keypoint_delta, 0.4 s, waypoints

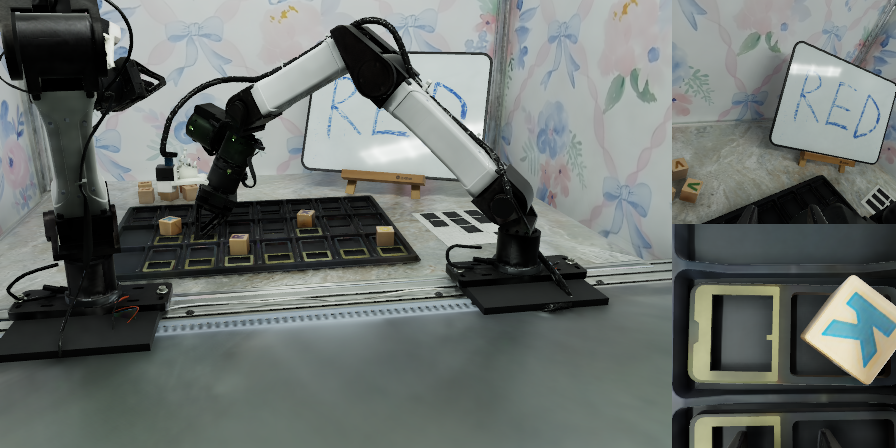R -250 354 1005, -45 89 -7, -16 -1 99, 36. L -322 96 1041, 52 3 85, 79 -39 -47, 27. Camera 373, 0 32 95, 100 0 0

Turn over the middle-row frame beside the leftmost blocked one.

R501500499494499537505500466 L500500500504499498496502502
